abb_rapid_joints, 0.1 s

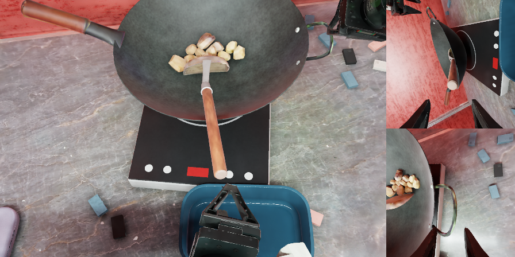R joints 6 122 132 -73 -14 14, 492 -208 229, 42 27 -87, 0 -95 -30, 32. L joints -90 90 81 -70 -67 22, 152 3 263, 92 -9 -38, -36 21 -91, 49. Camera 12 5 725, 49 9 -87, 4 -100 -8
T_ROB_R: MoveAbsJ [5.6,122.4,132.0,-72.5,-14.2,13.6], vmax, fine, tool0;
T_ROB_R: g_MoveTo 32.2;
T_ROB_L: MoveAbsJ [-90.1,90.5,81.4,-69.8,-66.7,22.3], vmax, fine, tool0;
T_ROB_L: g_MoveTo 49.1;

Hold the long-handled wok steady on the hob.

T_ROB_R: MoveAbsJ [5.1,122.1,134.1,-75.6,-14.7,14.9], vmax, fine, tool0;
T_ROB_R: g_MoveTo 33.0;
T_ROB_L: MoveAbsJ [-90.3,90.7,81.9,-70.7,-66.9,22.1], vmax, fine, tool0;
T_ROB_L: g_MoveTo 50.3;
